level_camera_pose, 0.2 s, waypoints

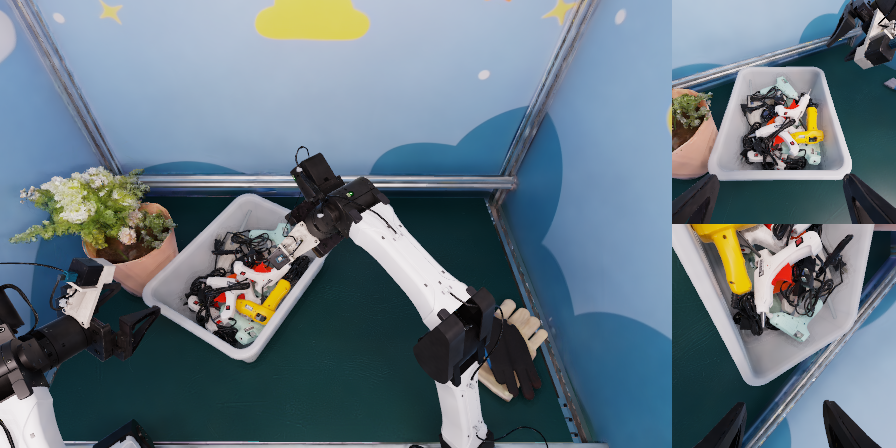R -55 630 520, -34 84 43, -64 -54 54, 57. L -327 571 323, 45 43 79, 87 -1 -49, 91. Camera 895, 1 76 65, 100 -1 0
R486658380466584543436446554057 L418643331545543579587499451091

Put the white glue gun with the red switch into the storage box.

R494656373470587540433451556059 L418643331545542579587499451092
